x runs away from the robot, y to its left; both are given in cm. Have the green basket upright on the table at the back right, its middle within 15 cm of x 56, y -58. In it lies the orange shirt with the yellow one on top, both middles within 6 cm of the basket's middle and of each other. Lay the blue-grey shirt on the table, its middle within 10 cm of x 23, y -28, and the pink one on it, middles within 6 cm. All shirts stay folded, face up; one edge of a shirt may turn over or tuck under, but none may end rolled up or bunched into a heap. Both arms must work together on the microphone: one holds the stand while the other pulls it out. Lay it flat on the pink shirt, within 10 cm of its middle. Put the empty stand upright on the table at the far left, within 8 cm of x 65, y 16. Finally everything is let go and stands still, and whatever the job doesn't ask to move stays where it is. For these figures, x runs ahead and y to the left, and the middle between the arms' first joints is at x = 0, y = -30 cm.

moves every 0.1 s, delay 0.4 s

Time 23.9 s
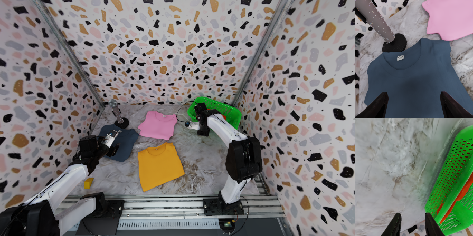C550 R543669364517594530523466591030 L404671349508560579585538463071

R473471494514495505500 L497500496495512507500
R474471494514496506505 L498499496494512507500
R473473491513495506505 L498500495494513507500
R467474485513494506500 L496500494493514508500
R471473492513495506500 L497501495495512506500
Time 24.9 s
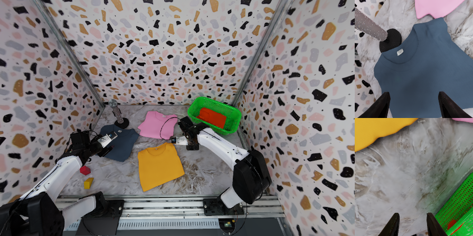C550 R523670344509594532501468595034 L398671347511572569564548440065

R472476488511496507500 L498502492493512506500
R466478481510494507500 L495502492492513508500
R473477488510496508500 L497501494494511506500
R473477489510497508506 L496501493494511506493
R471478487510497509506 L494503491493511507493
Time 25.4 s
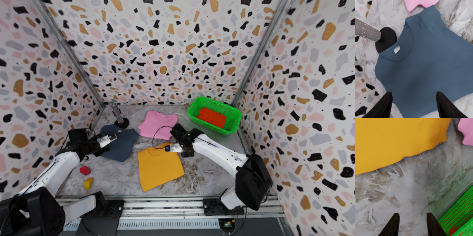C550 R514671334506595532492469595034 L396671345511577563551550430060

R465479481509494509500 L492502491492512509500
R471478487509496509500 L494502492493510507500
R471479488509497509500 L494504491493510507495
R469480486508497509500 L493505490492510508495
R462482480507494509500 L491506490491511509500
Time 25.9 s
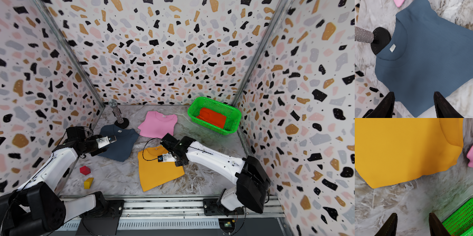C550 R504672323502595531481470593040 L393671344511582557536550421054

R468482489507496509500 L493504491492509507500
R468487490507497510500 L492507490492509507495
R466490488507497511500 L492509488492510508495
R460495481507496512500 L490512487491512509500
R466493489507497512500 L493509489493509507500
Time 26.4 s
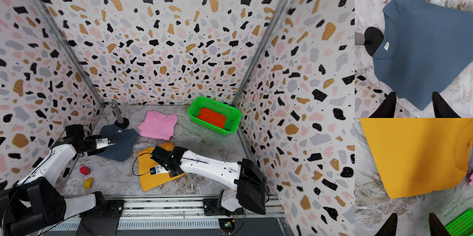C550 R495673311499595530470471591040 L390672343509586550521548415049

R474502494507500512500 L493515487493509507500
R478506498507501512500 L494519486493508507500
R479510498507501512500 L494524484493508506500
R475507498507501513500 L495526483493507505500
R474499502508501514500 L496520486494506504500
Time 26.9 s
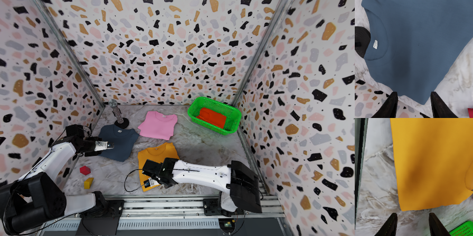C550 R488678302498596529463473589040 L387676341505590544506544410045

R474495505508502514500 L497518489496504502500
R476493507508502514500 L498517490497503501500
R477493507507502513500 L500519489496501500500
R478492507507502512500 L501517490496501499500
R478491507507502512500 L501515492497501499500
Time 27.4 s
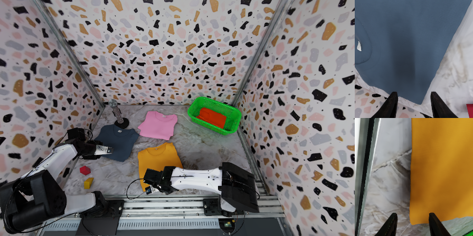C550 R489688297498596528461473588040 L385681337501592540495540408045

R478491507507501512500 L501514491497501499500
R479491507507501512500 L501515490497500499500
R479490507507501512500 L502514491497500499500
R478487508507501512500 L502511492497500498500
R478484508507501512500 L501508493497500498500
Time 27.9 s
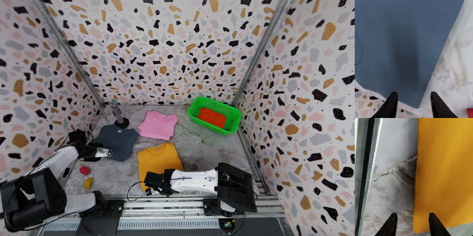C550 R489692296498596529462473588040 L384686336500592539493539408045

R478483509507501512500 L502507493497500498500
R478483509507501511500 L503507492497500498500
R479483509507502511500 L503507492496500498500
R479482509506502511500 L503506493497500498500
R480483508506501511500 L502504495497500498500
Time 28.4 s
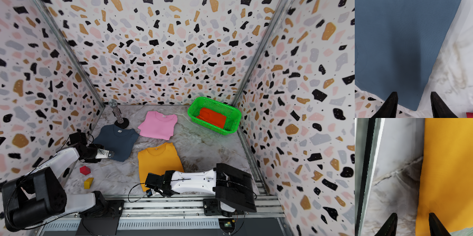C550 R489694296497596529462472588040 L384688335500592539493539408045

R483484506504501509500 L502502495
R486486504503500507500 L503502496
R491490502502500505500 L502500498
R495495501
hold
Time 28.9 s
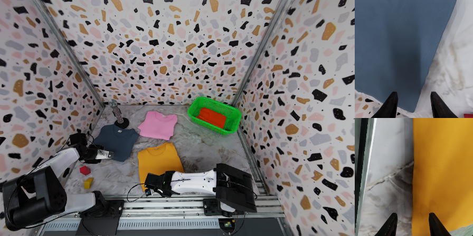C550 R487693297493594533464467587040 L384689334500593538493538408045

hold
L501499502
L500499502
L500499502
hold
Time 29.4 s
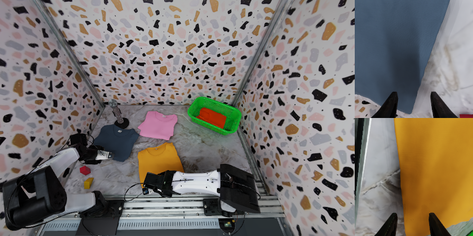C550 R484690298488593535467463587040 L384690333501593536494536407045

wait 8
R503503499499499499500 L498501502
R505505499499497499500 L497503502501500501500
R506508499499496499500 L495504503
R507509499499496499500 L495504502502499501500
R506510499499497499500 L497506501
R503510500 L499509500
R502510500 L501512498
R502512500 L501514496
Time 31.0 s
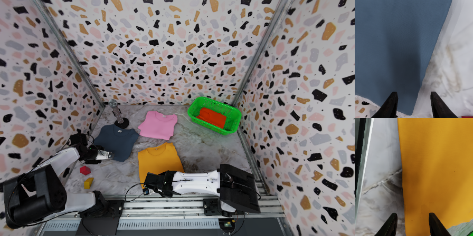C550 R484691298488593535465463586040 L384690334501593536494536407045

R503514500 L501513497
R503516500 L501513497
R504518500 L501513497
R504519499 L501513497
R504519500 L500513498
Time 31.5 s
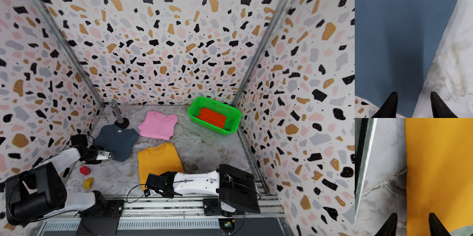C550 R484692297486593535463463585040 L383693334501593538494537408045

R504519500 L500513498
R500500500500500500500 L500500500
R500500500500500500500 L500500500500500500500
hold
hold
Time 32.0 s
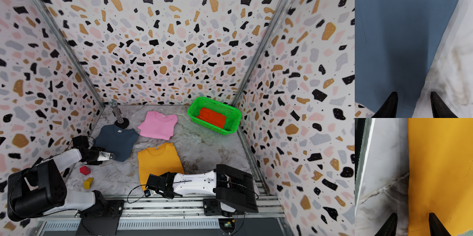C550 R484695298485592535464462585040 L383696335501592538494538408045

R501503501500500499460 L500502499500500500460
R501505501500500499460 L500504499500500500460
R504507498498500499482 L500507495497500500475
R505508496497500498492 L501509493496499500491
R505508496497499498492 L501509492496499500491
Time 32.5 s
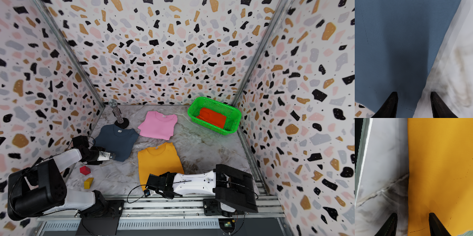C550 R483695298484592537465460585029 L383696336501592540494540408035

R506508497498500498492 L501508492496499500491
R506508497498500498492 L501508492496499500491
R506508497498500498492 L501508492496499500491
R506508497498500498492 L501508492496499500491
R506507497498500498492 L501508492496499500491
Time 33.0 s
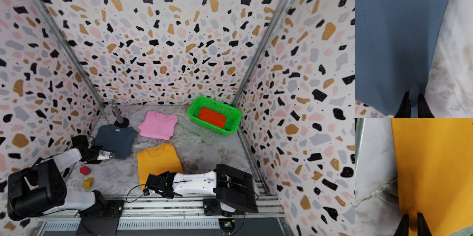C550 R483694299483591538465459584009 L383695337502591541493541409010

R505507497498500498492 L501508492496499500491
R504499500504500500492 L501508492496499500491
R503490502511500502492 L501508492496499500491
R502481505518500505492 L501508492496499500491
R500473508522500507492 L501508492496499500491
R496464513526501510492 L501508492496499500491
R491458518528502512492 L501508492496498500491
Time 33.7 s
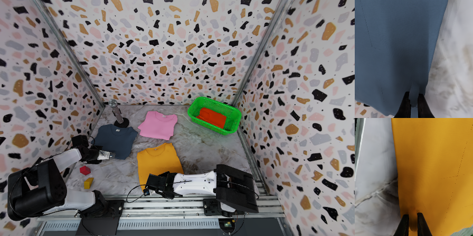C550 R483694299483591539465458584009 L383695337502591541493541409010

R490455520530503514492 L501508492496498500491
R489454521531504515492 L501508492496498500491
R490452521531504515492 L500508492496498500491
R491450522532504515492 L500508492496498500491
R492448522532504516492 L501508492496498500491
